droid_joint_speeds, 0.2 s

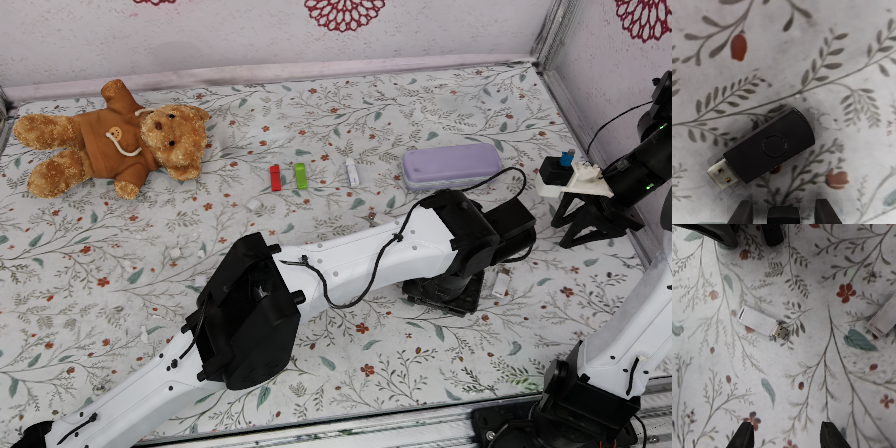R joints -33 106 77 -82 -22 -116, 248 -389 96, -7 50 -87, 98 -14 -16, 36. L joints -71 154 142 -71 -8 -45, 203 -196 14, 18 -8 -98, -43 -90 -1, 37. Camera -117 -1 691, 57 -7 -82, -12 -99 0

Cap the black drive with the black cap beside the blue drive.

[0.00, 0.00, 0.00, 0.00, 0.01, 0.00, 0.60, 0.00, -0.01, -0.01, 0.01, 0.00, 0.00, 0.60]
